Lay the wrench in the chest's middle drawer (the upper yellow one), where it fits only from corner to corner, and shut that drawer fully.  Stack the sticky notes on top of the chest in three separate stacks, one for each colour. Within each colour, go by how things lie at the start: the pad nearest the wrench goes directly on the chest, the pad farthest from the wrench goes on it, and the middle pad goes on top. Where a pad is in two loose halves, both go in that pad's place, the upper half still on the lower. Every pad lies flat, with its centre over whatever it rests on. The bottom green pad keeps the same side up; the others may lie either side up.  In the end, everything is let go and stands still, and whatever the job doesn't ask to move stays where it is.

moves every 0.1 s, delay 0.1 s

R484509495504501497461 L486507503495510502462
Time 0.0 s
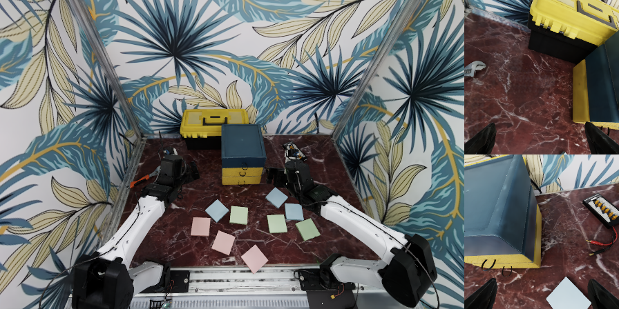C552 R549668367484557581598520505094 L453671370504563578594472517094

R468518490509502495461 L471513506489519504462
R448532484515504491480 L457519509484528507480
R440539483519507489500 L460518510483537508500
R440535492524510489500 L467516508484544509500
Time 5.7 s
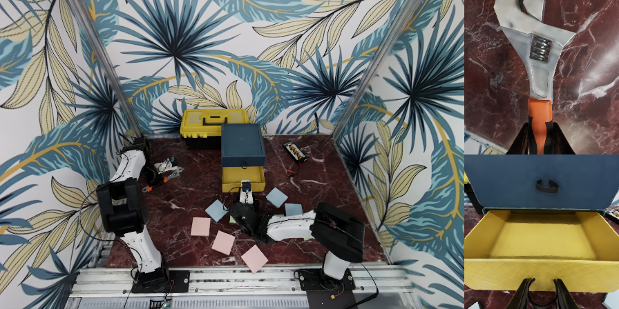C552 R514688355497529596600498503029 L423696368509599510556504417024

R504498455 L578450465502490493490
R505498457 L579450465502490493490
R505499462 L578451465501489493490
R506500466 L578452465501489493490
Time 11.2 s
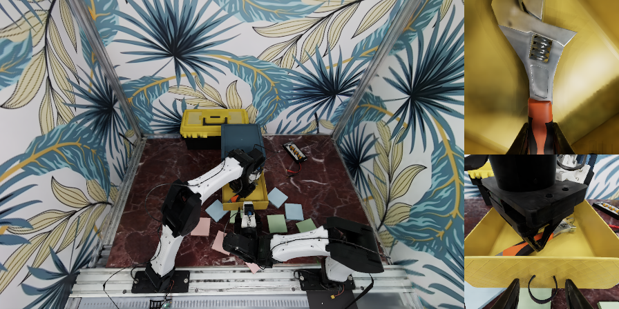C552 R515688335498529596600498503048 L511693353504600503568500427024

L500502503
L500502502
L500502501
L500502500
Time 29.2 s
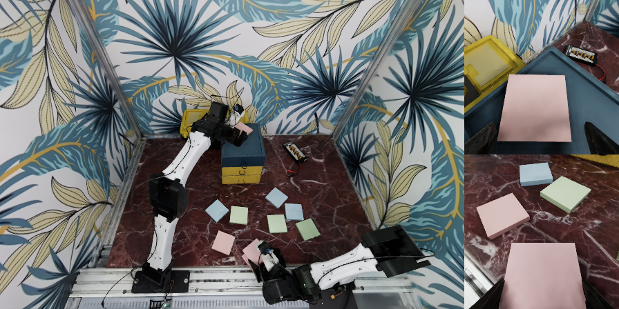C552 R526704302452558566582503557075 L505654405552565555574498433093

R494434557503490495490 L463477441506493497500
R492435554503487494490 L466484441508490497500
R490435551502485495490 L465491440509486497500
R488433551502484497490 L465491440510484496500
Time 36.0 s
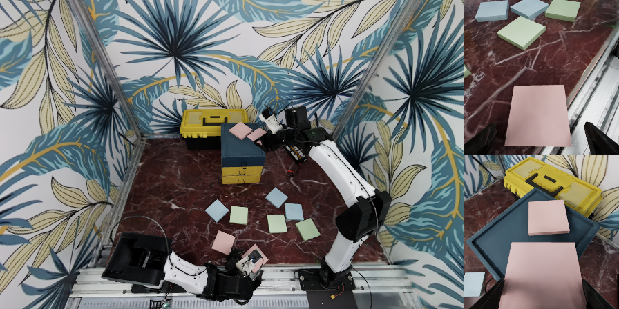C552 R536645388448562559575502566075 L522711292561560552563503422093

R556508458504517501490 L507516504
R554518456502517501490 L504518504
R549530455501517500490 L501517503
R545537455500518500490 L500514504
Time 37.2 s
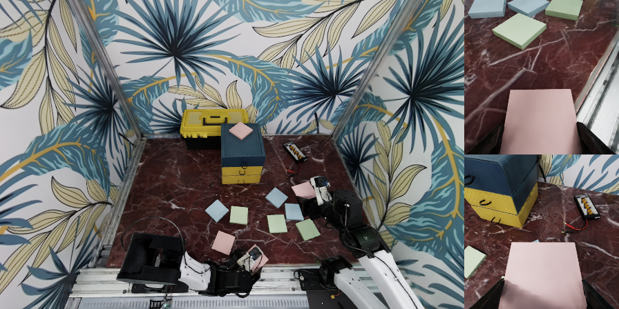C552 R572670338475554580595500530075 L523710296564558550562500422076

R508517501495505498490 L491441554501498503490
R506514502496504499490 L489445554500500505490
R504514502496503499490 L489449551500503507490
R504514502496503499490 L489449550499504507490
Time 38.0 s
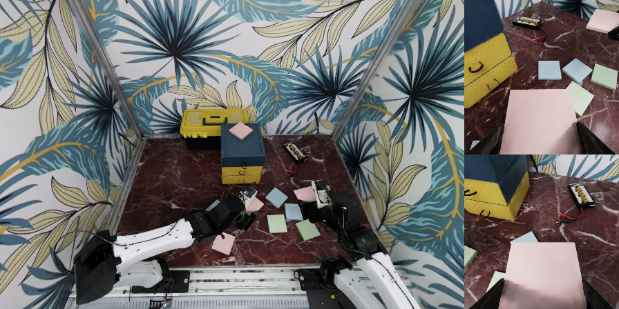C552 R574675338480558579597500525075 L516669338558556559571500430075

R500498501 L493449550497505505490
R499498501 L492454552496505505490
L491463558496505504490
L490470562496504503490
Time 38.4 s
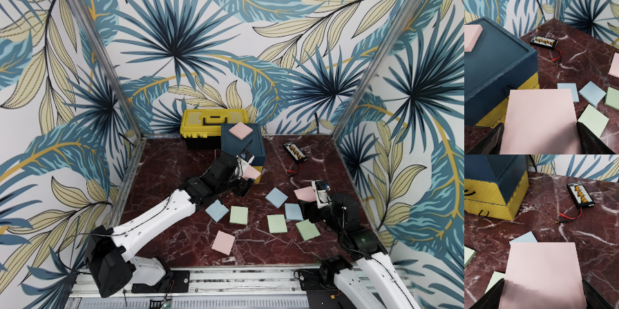C552 R575674338480558579597500525075 L513651360556557560572501431075

L490482567496504502490
L492490570496504501490
L492495571497504501490
L493495571498504500490
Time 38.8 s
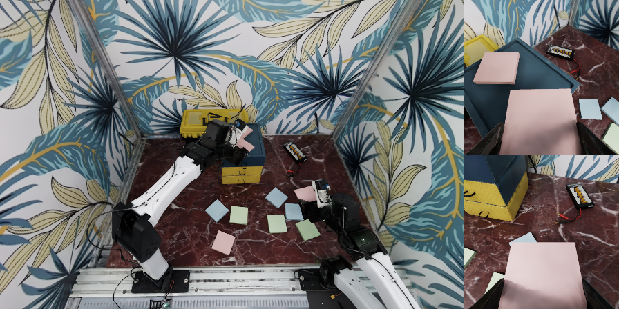C552 R575674339480558579597500525075 L508646386554560560574501432075

L495494561499504500490
L496495550499504499490
L500497524498504499490
L502499506497504499490
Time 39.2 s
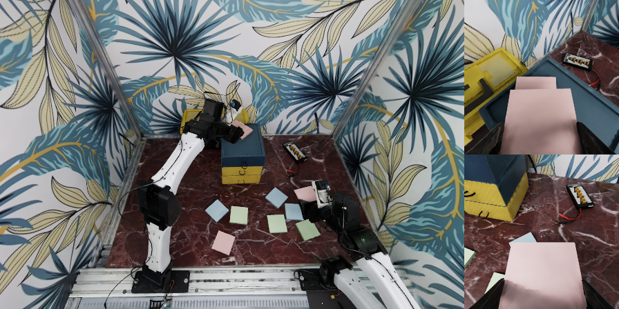C552 R575674339480558579597500525075 L505645407554559560574501433075

L504500495497503500490
L504497496499503499490
L505497498
L504497500
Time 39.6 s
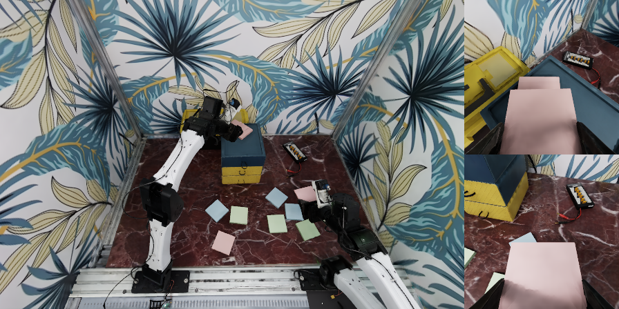C552 R575674339480558579597500525075 L504646406555561558573500431075

L504497500
L503498501
hold
L501502500
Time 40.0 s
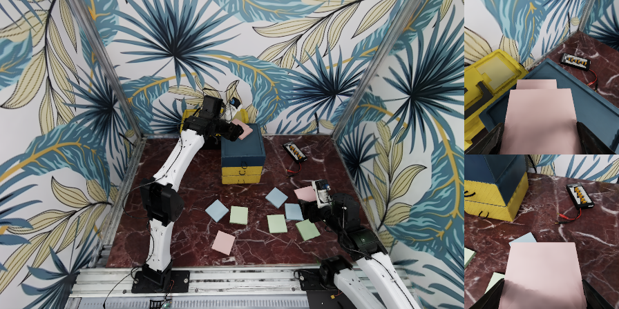C552 R575674339480558579597500525075 L505645406556560557572499430075

hold
hold
hold
L508502512501499500490
L516505523502498499490
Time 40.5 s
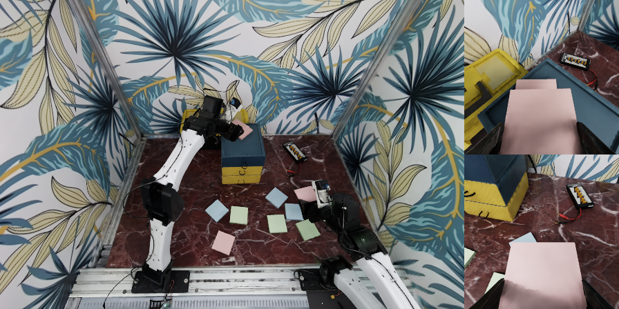C552 R575674339480558579597500525075 L505645406556560557572499430075

L517516526
L514530519498498501490
L507531510497497501490
L503525507499497500490
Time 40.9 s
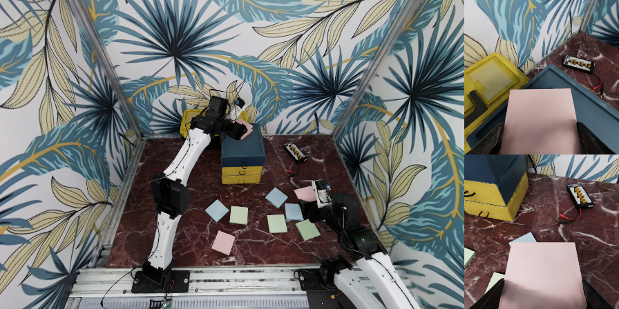C552 R575674339480558579597500525075 L510652413556561556571499430075

L500515505500497500490
L499502503502497499490
L497502499499497500519
L497502498499497500519
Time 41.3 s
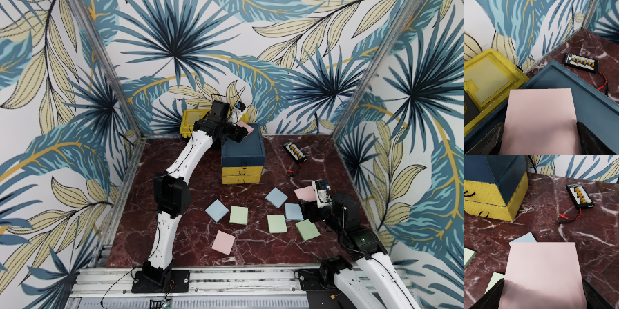C552 R575674339480558579597500525075 L511656414556559557571500430078

L497500497499497500514
L497499497499497500500
L497493498
L498492498
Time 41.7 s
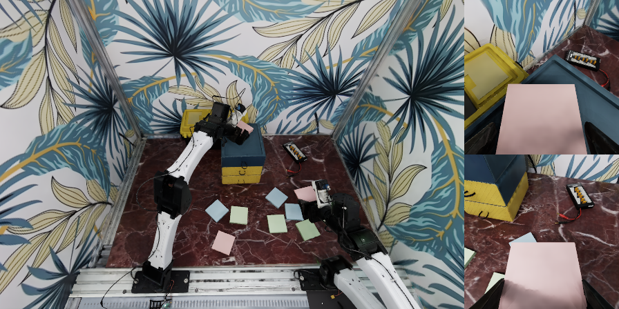C552 R575674339480558579597500525075 L511658414555561557572499431093

R494489512500497500490 L498492498
R487477524500494500490 L499492498
R477459541501490500490 L497484496
R470443551503486501490 L495477493
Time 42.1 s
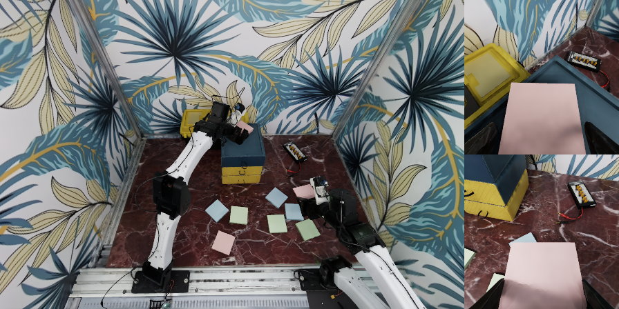C552 R572671344479562576596500527075 L510657414554561558573499432093

R466436556505484501490 L485469482
R464436555505483501490 L475462472
R460445553504482501490 L475466453501498500500
R457451551502481501490 L479475440501495500500
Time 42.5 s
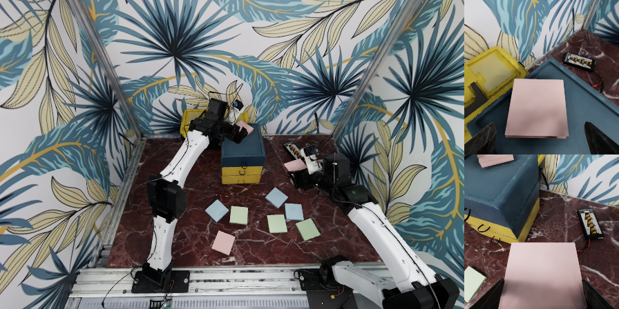C552 R563652365469559574592500538075 L506647405554560558574499432093

R449466549500480500490 L490492429500491500500
R444477549499480499490 L502499427502487500500
R439489546498480499490 L510507427502484499500
R437494546498481499490 L508511431503480499500
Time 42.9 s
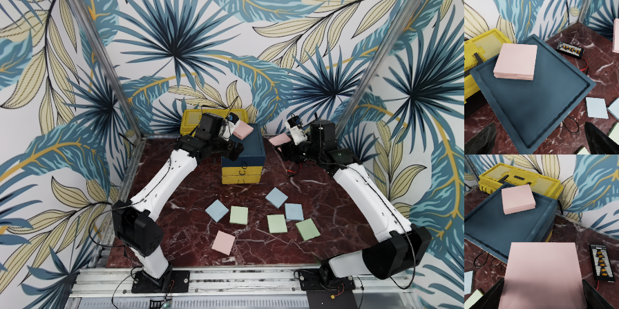C552 R549643383458558570586500552075 L503645379549563560578499437093

R440496543498482499490 L502526442503476498500
R443497541498483499490 L499540451503474499500
R452499532498485499490 L498558465503473499500
R459502524497487499490 L499569475503473499500
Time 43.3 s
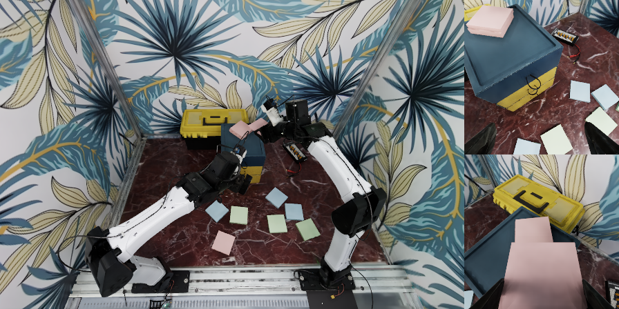C552 R528639404447556563576499565075 L507658350538563568587502450093

R475507508496490498490 L499574480504473498500
R486508497496492498490 L500572481506473496500
R495510490495494498490 L503571482506474495500
R496505491497495499490 L504574481506474496500
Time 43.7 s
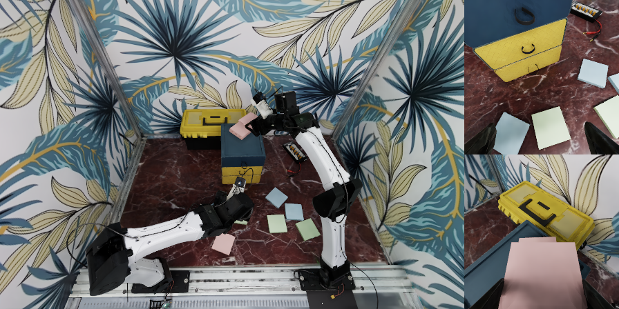C552 R523640407444558559572500569075 L507684339522564574594505468093

R495503494498496499490 L503566484505476496500
R496502495499496500490 L501557485506479496500
R496501496499497500490 L498533495506484496500
R496504497 L496516501505488497500
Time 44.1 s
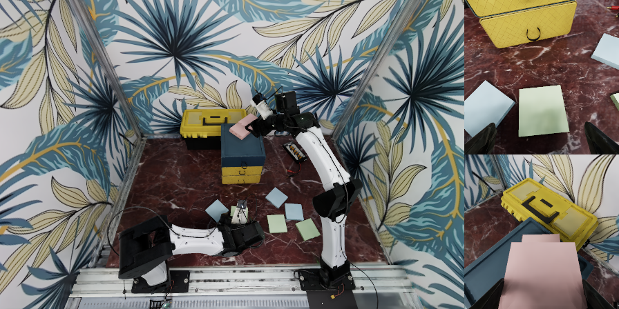C552 R522640406443559557571500571075 L509704331511562578599504483093

R498504499 L495504506504492498500
R498503500 L495503505503495501500
R499502501 L494505505502496503500
R499502501 L494506504502497504500
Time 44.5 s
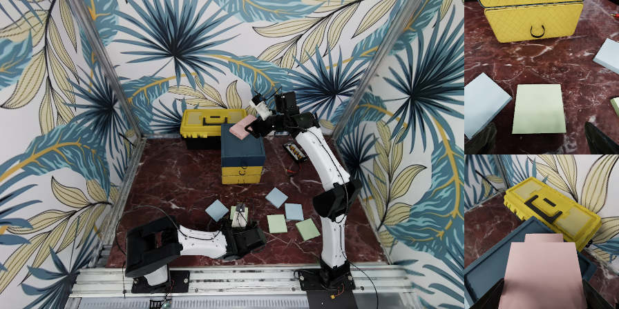C552 R522641406442559556570501572075 L509703331510560580599499488093

L495506503501498505500
L497505502501499504500
L498502502
hold
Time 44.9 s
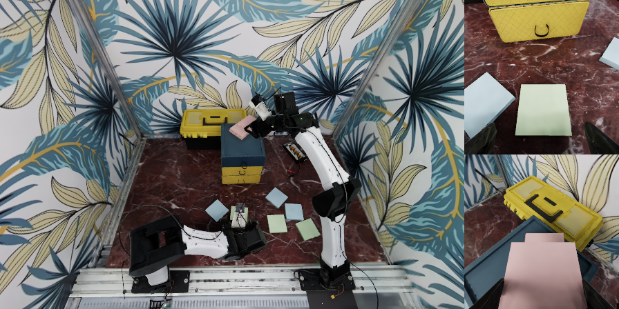C552 R522641406442560556570501572075 L508705332507559581599502490093

hold
hold
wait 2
R490505510502500501490 L505506503
R480512520503499501490 L509511507
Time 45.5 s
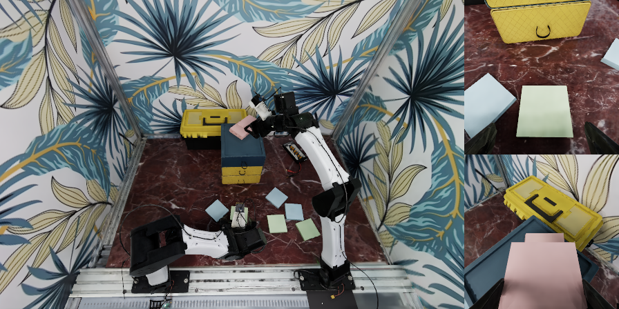C552 R521641406442559556569501572075 L508705332506559581600502491093

R476523524502499501490 L509516510
R479533523500499500490 L509515512500502499500
R490534514 L509513510500503497500
R497527509500501500490 L509514508500503497500
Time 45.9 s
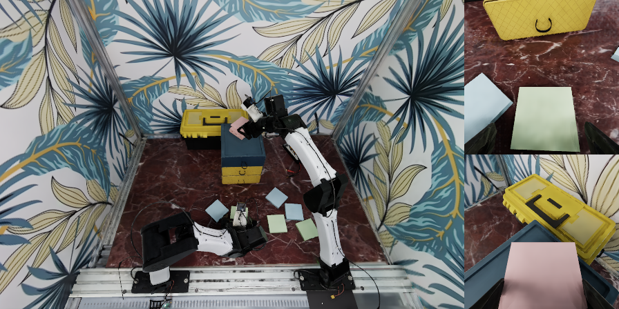C552 R514651412440560553567501574075 L509710336503558581600505492093

R500515505 L506518503499503497500
R503502500 L503521501498503498500
R504502498 L500518499498503498500
R504502496498502499490 L499513498498503498500
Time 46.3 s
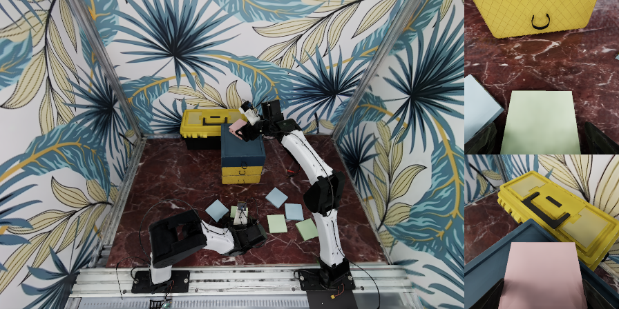C552 R513655414440558555567499574075 L509715338504558581600505492093

R505502496497502499520 L501508497499503497473
R505502496497502499520 L500508496498503499473
R505502496497502499514 L500508496498502499485
R504499497 L500507496498502500492
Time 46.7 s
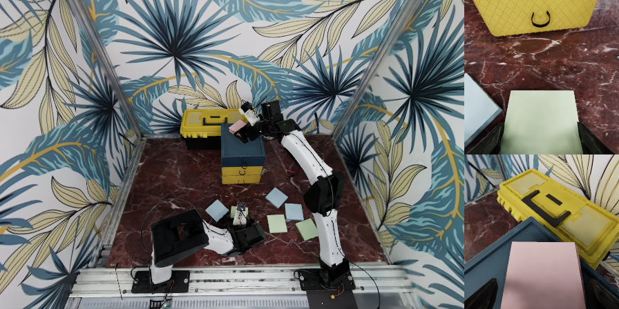C552 R513657413441560554568501574094 L510715338505557582600503491074

R503494498 L500507496498502500492
R502490499 L500507496498502500492
R501489500 L499507496498502500490
R501489500 L499507496497502500490
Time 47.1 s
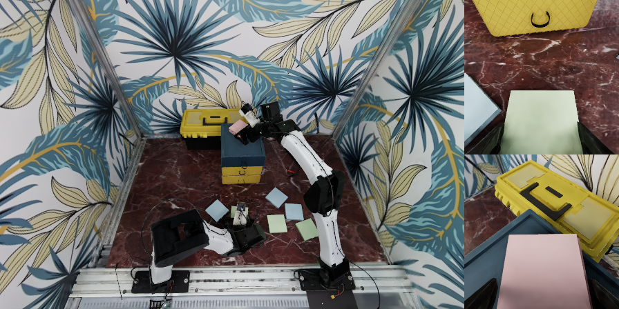C552 R514657413442561554569501573094 L510715338506557582600503491074

R504482497 L499507496497502500490
R507475495 L499507496497502501490
R519467484 L500496496497501501490
R529464474 L502485496497501501490
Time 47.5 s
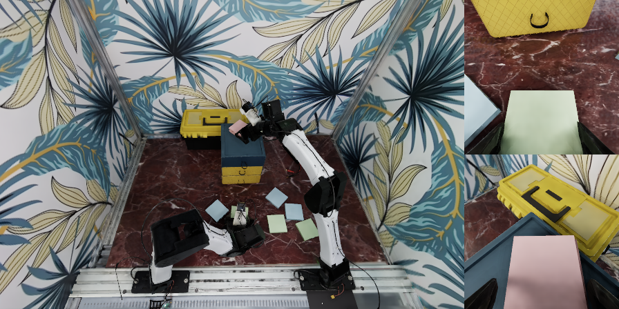C552 R515652411441560554569501573094 L510715339507556582599503490074

R541469462 L497465501497500500490
R547473458 L491446507
R545499455499501498500 L484422517500498498490
R539523455498503496500 L478408524501497498490
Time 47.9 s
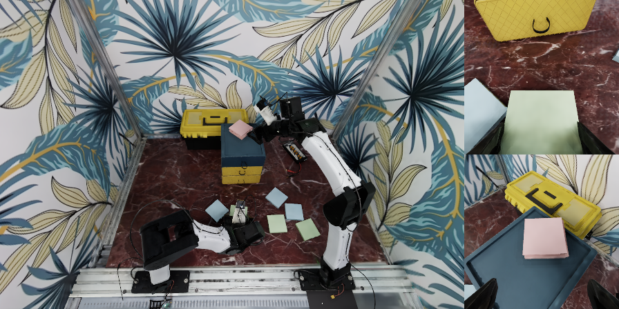C552 R531641396443560557571501570094 L508705340507560580599502490074

R537546452496505495500 L472406526501497501490
R538552454497508495500 L468409523500498503490
R541551455498510495500 L468413522499498505490
R544546457500512495500 L470413523498499505490
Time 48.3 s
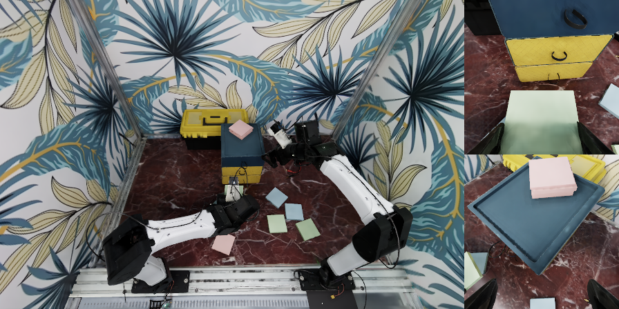C552 R543658375451569553575503566094 L501676350505558581600499495074

R545544457500512496500 L493421530498499505490
R545547456499513496500 L513429536498499504490
R545550454497513496500 L539453539498499504490
R545551453495512496500 L553477539497499505490
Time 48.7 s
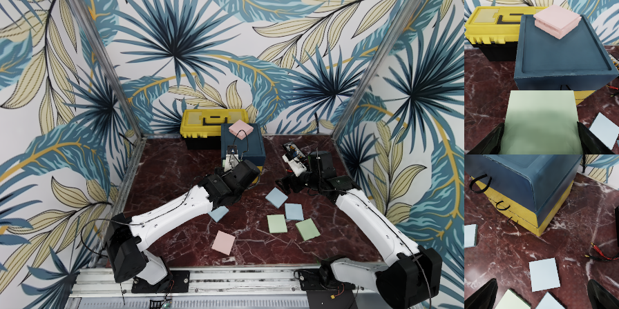C552 R559673355461572557583501555094 L506651364503557582600498498074

R545552452494512496500 L551489534497498505490
R545553450493512496500 L546488529498498503490
R544557445492511495500 L534482521500497501490
R544559442490510495500 L526479515501497500490
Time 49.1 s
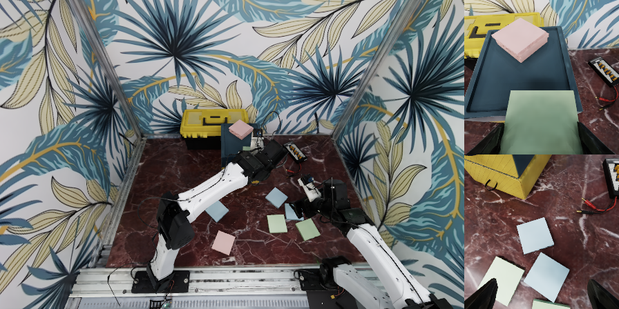C552 R574688338472575561591500541094 L525652378499560580600503499074

R539555444489507496500 L511484505501497500490
R533551447488505497500 L499490498500497501490
R515536463490499499500 L491494493499497502490
R500524476491494501500 L493489495
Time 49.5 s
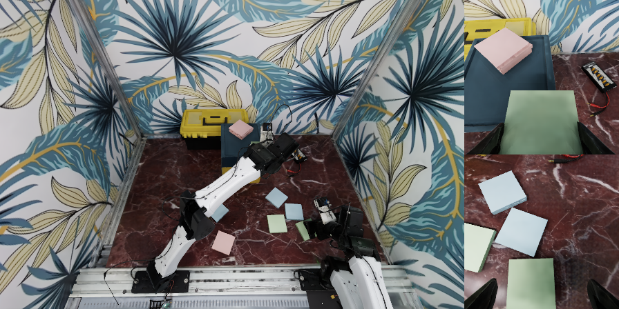C552 R589701324488578561597496524094 L529651380498561579600504499074

R490512488494491502500 L496487497503498499490
R491508493496493502500 L497488498503498499490
R493507494496495502500 L497488498503498498490
R494507495496496502500 L497489499503498498490
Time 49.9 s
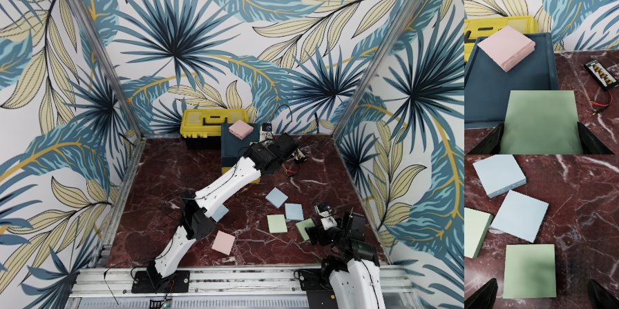C552 R588703322484580558595497530094 L529650379498561579600504500074

R495506496496497502500 L497491500
R497505497497498502500 L498493500
R498504498 L498493500
R499502499 L499494500
